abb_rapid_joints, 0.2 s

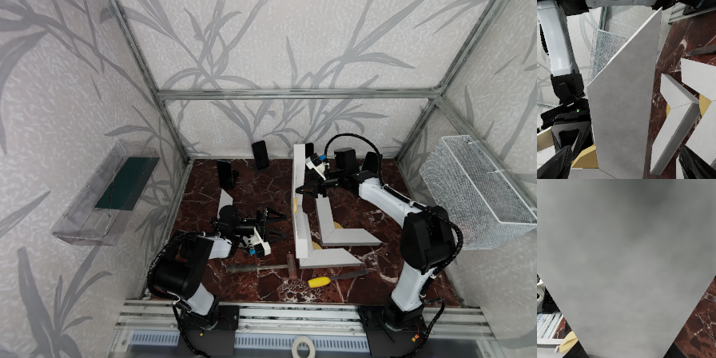R joints 19 109 84 -14 -71 -21, 378 -6 254, -7 98 -20, 97 1 -26, 41. L joints -18 94 28 67 72 74, 250 53 192, -2 -100 0, -27 0 -96, 91. Camera -89 80 892, 62 3 -79, 1 -100 -3
T_ROB_R: MoveAbsJ [19.0,108.6,84.5,-13.9,-71.0,-21.5], vmax, fine, tool0;
T_ROB_R: g_MoveTo 41.3;
T_ROB_L: MoveAbsJ [-17.7,93.8,27.7,67.4,72.2,74.3], vmax, fine, tool0;
T_ROB_L: g_MoveTo 90.6;

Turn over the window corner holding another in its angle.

T_ROB_R: MoveAbsJ [19.0,108.6,84.5,-13.9,-70.9,-21.5], vmax, fine, tool0;
T_ROB_R: g_MoveTo 26.3;
T_ROB_L: MoveAbsJ [-24.5,96.7,31.7,66.9,64.4,74.2], vmax, fine, tool0;
T_ROB_L: g_MoveTo 90.5;
